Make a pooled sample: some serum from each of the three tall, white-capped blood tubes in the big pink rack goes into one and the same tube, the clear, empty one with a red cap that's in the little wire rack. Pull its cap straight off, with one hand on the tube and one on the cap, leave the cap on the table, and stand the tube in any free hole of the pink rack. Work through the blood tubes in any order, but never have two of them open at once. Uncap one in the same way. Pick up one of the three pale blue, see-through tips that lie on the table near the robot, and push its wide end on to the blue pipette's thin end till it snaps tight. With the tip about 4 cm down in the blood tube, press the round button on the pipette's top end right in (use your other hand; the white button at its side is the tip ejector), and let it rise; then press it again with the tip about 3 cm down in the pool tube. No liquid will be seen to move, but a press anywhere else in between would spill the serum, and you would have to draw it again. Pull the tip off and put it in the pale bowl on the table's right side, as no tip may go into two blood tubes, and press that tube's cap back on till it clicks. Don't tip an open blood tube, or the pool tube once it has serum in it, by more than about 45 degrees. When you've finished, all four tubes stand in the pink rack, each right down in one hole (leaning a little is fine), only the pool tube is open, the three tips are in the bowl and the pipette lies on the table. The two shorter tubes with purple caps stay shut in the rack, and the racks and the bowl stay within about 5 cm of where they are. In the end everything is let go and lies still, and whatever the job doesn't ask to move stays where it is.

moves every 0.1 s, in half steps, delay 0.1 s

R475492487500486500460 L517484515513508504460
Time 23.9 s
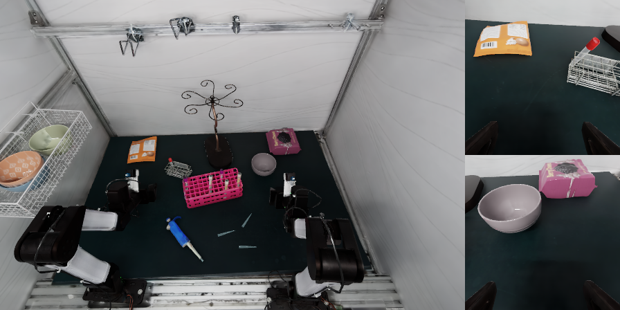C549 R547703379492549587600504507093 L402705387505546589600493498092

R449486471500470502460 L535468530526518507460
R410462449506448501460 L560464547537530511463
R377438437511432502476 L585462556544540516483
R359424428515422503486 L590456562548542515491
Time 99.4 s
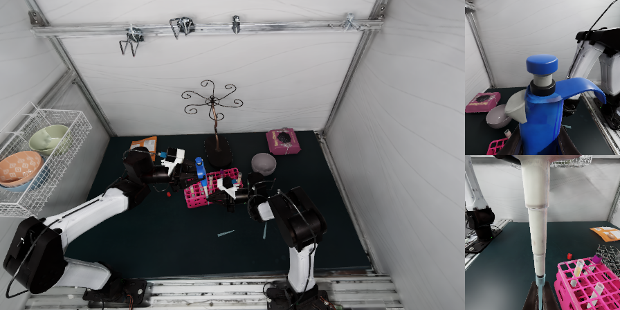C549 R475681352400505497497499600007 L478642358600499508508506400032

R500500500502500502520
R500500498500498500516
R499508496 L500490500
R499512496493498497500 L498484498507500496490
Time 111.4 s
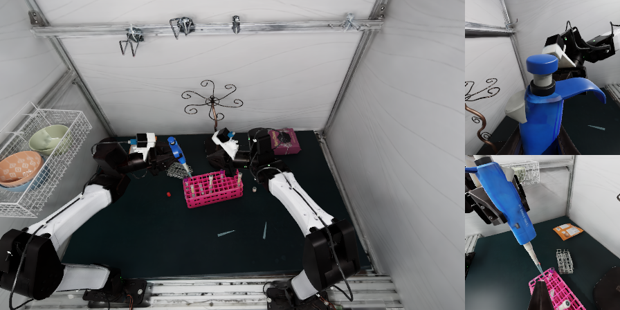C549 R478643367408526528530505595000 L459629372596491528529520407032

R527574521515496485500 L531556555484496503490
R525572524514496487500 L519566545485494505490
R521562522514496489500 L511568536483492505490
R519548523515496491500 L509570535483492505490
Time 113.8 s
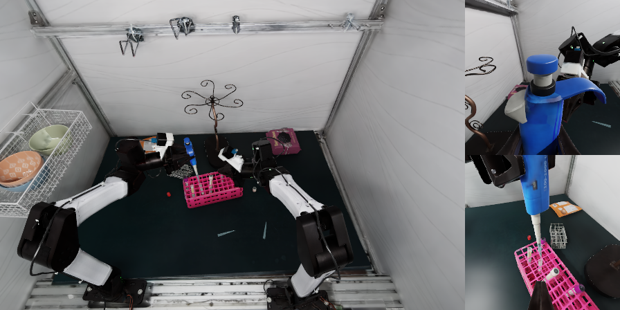C549 R484665371411538527528497596000 L465644382595498530531510405032

L500496500
L500496500
L502496498
L503496495
L503496495
L503496495
L501496496
L501496496
L501496496
L501496496
L500496498
L498496498
L500496498
L500496498
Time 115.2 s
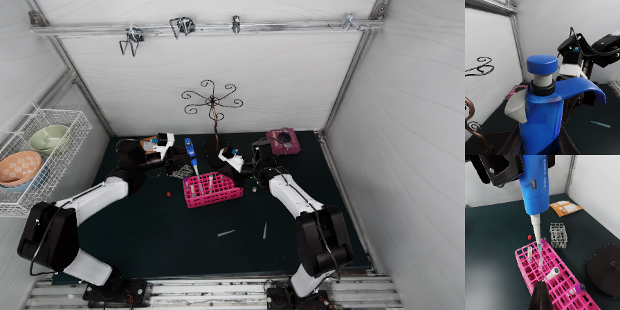C549 R484665371411538527528497596000 L466644381595498530530510405032

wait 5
L501508504498502500490
L501514506496502501490
L502520510494500501490
L503528514492500502490
L504534518490500502490
L504538520488500502490
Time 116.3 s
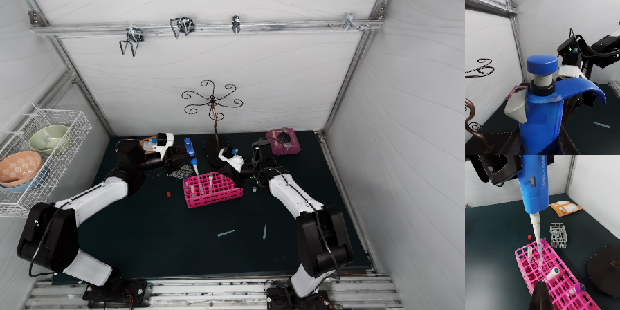C549 R484665371411538527528497596000 L466643381595498530530511405032

L504534518490500502490
L501526514492500502490
L500520512
L500520512
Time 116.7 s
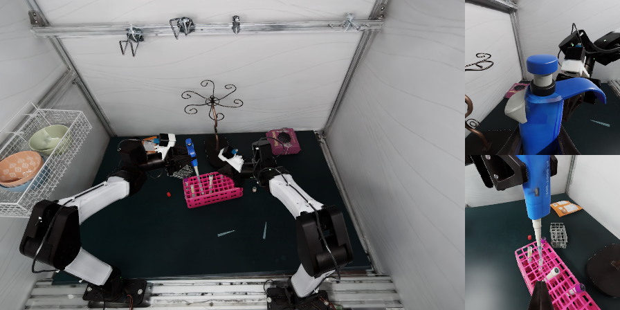C549 R484665371411538527528497596000 L466646382595499530530509405032

L500520512
L500520512
L502516510
L501506504
hold
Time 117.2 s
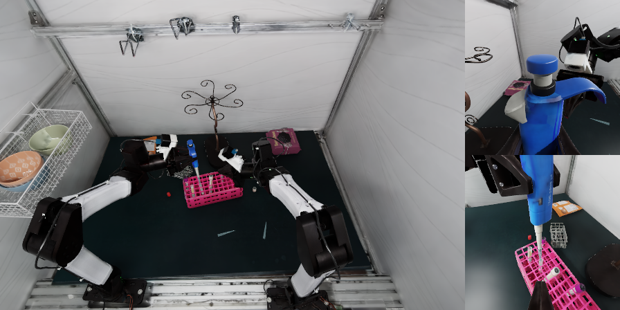C549 R484665371411538527528497596000 L467649383595500530530506405032

L500494500
L500494500
L502494500
L502494500
L500494500
L500494500
L500494500
L502496500
L500496500
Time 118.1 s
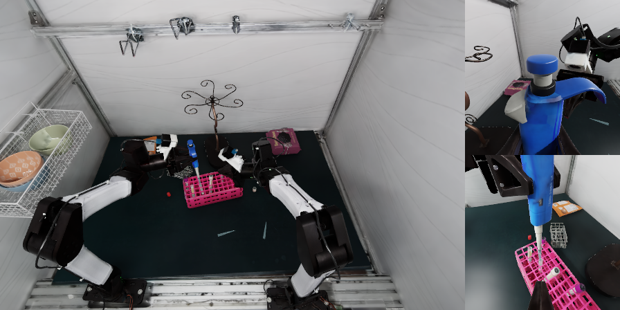C549 R484665371411538527528497596000 L467649383595500530530506405032

hold
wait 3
R494476501501500506500 L501508504
R488454502504500509500 L502518508496500501490
R477402507506500519500 L502526512494500501490
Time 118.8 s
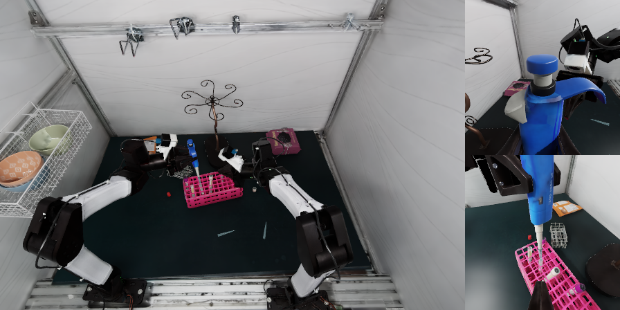C549 R484665371411538527528498596000 L467648383595500530530507405032

R465350511512500530500 L503530514493500504490
R453310511518498537500 L502520510495498503490
R448294504518496541500 L501510504
R441310502516496540500 L498506502
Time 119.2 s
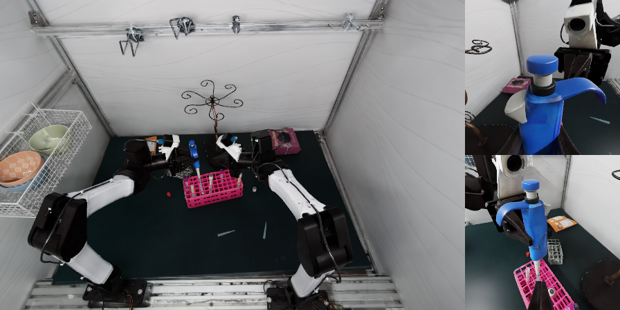C549 R481652374409529530531499595000 L467652385596501530529504405032

R438332504513498536500 L498506502
R425398511507498525500 L498506502
R417458523501500516500 L498506502
R428500529496504509500 L498506502
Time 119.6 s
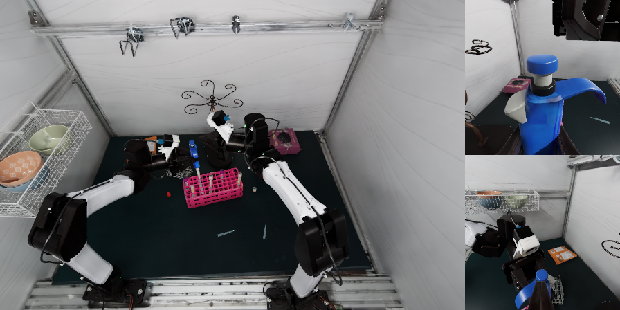C549 R469625375404509527527495596000 L467652385596501530529504405032

R444512527497506505500 L498506502
R471502520501508504500
R488490513507506507500
R495498507507506505500
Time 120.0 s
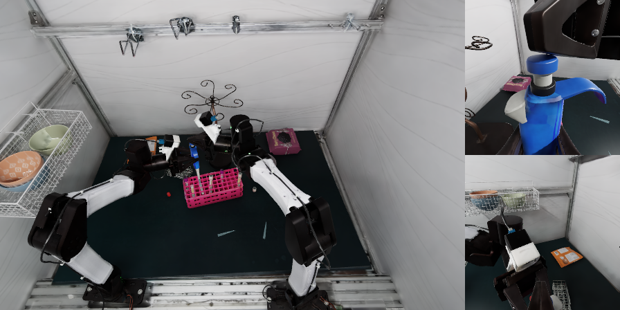C549 R461630378404510527527499596000 L467653385595503530530503405032

R495510505505504505500
R495522503
R495526503
R495520503
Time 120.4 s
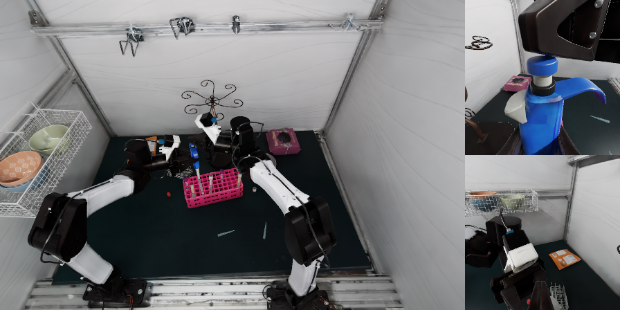C549 R461630378404507528528497596000 L467653385595503530530503405032

R494518501
R494518501 L500496498
R494518501
R494520501 L500496498
